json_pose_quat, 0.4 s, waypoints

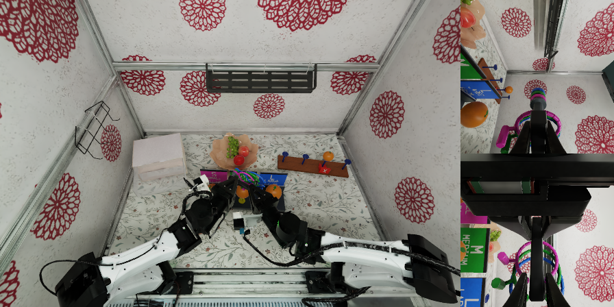R 227 -1 279, 87 50 0, 0 1 100, 19. L 262 57 278, 84 -55 1, 0 1 100, 14. Camera -115 75 894, 63 -1 -78, 0 -100 0
{"right": {"position": [0.227, -0.001, 0.279], "rotation": [0.355, 0.351, 0.614, 0.611], "gripper": 0.019}, "left": {"position": [0.262, 0.057, 0.278], "rotation": [0.626, 0.618, 0.337, 0.336], "gripper": 0.014}}

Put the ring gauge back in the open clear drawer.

{"right": {"position": [0.216, -0.008, 0.277], "rotation": [0.358, 0.353, 0.614, 0.608], "gripper": 0.044}, "left": {"rotation": [0.626, 0.617, 0.338, 0.336], "gripper": 0.000}}
